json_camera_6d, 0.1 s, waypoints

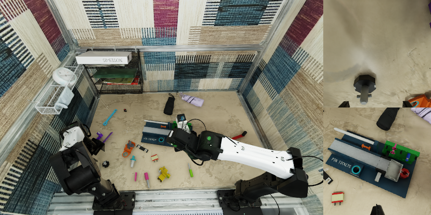R 85 133 694, -16 -9 98, 97 -18 14, 0. L -341 260 813, 17 63 76, 44 -74 52, 54. Camera 863, -1 -63 -78
{"right": {"position": [0.085, 0.133, 0.694], "rotation": [-0.166, -0.979, -0.119, 0.973, -0.182, 0.142], "gripper": 0.000}, "left": {"position": [-0.341, 0.260, 0.813], "rotation": [-0.884, -0.242, 0.399, 0.435, -0.736, 0.518], "gripper": 0.054}}

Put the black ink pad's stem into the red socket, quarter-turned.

{"right": {"position": [0.101, 0.126, 0.687], "rotation": [-0.141, -0.980, -0.140, 0.979, -0.159, 0.127], "gripper": 0.000}, "left": {"position": [-0.329, 0.280, 0.807], "rotation": [-0.889, -0.132, 0.438, 0.389, -0.721, 0.573], "gripper": 0.053}}
